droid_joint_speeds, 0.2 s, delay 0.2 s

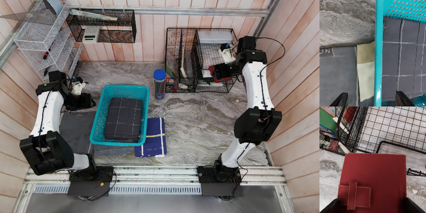R joints -6 99 106 -65 -13 -21, 425 -314 263, 52 17 -83, 30 -95 -1, 73. L joints 17 77 68 -65 20 11, 283 329 177, 35 -25 -90, 1 -96 27, 55. Camera -182 -14 909, 53 0 -85, 1 -100 1

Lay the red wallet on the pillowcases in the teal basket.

[0.76, -0.18, -0.35, 0.20, 0.42, 0.59, 0.62, 0.00, 0.00, 0.00, 0.00, 0.00, 0.00, 0.36]
